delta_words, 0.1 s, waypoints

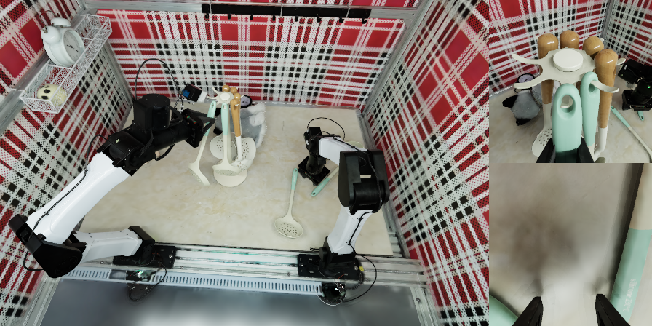R 267 864 505, 7 100 4, 70 -2 -71, 43. L -96 518 495, 64 35 69, 73 -1 -68, 19. Camera 885, 1 83 56, 100 -1 0

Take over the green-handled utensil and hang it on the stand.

R right 5 up 14 near 1 tipright 1 close 1 L away 2 close 19
